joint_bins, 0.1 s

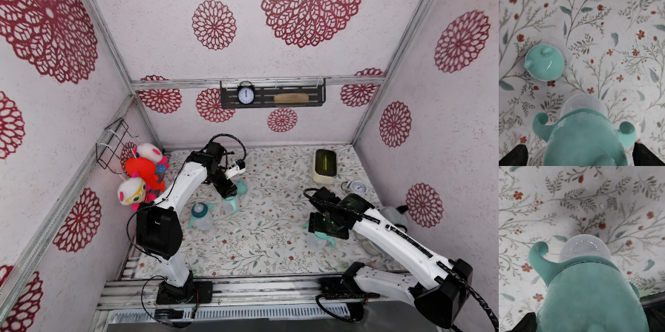R joints 35 65 59 -77 8 49, 166 -215 156, 20 -5 -98, -25 -97 0, 82. L joints -18 101 90 -61 15 38, 359 139 173, 21 -34 -92, -86 -51 0, 82. Camera -138 54 895, 64 0 -76, -3 -100 -2

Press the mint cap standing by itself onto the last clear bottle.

129 129 137 120 128 129 224 128 128 135 121 128 128 225
